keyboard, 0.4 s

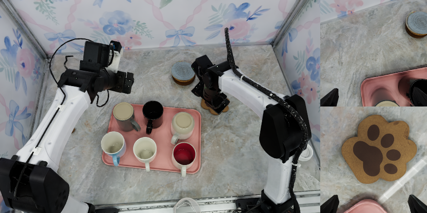R 196 767 418, 13 98 16, 70 2 -71, 92. L -148 612 429, 17 78 60, 96 0 -28, 93. Camera 834, 0 89 46, 100 0 0

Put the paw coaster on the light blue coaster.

-
